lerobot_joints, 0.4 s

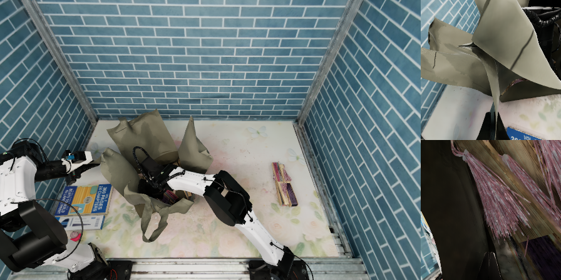R joints 57 137 108 -29 -20 57, 266 212 33, -2 61 -79, 8 -79 -61, 0. L joints 36 85 76 -78 60 115, 291 330 241, 51 -70 -50, -85 -33 -41, 5. Camera -132 -58 880, 64 -1 -77, -1 -100 1
{"right_j1.pos": 57.1, "right_j2.pos": 137.2, "right_j3.pos": 107.8, "right_j4.pos": -28.5, "right_j5.pos": -20.3, "right_j6.pos": 57.5, "right_grip.pos": 0, "left_j1.pos": 35.6, "left_j2.pos": 85.0, "left_j3.pos": 75.6, "left_j4.pos": -77.9, "left_j5.pos": 59.9, "left_j6.pos": 115.4, "left_grip.pos": 5}

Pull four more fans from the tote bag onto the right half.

{"right_j1.pos": 57.3, "right_j2.pos": 139.6, "right_j3.pos": 109.0, "right_j4.pos": -29.2, "right_j5.pos": -20.9, "right_j6.pos": 57.7, "right_grip.pos": 0, "left_j1.pos": 35.6, "left_j2.pos": 85.1, "left_j3.pos": 75.7, "left_j4.pos": -77.8, "left_j5.pos": 59.9, "left_j6.pos": 115.5, "left_grip.pos": 3}
